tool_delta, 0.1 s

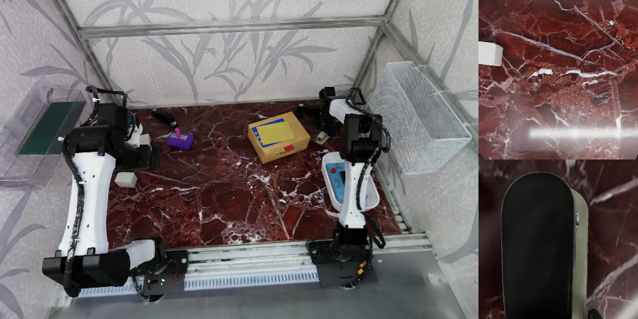R 383 848 729, 29 92 26, 73 -4 -68, 36. L -297 604 405, -3 92 38, 100 1 5, 93. Camera 872, -1 82 57, 100 2 0

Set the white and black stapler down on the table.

R514494485504506502464 L500500500
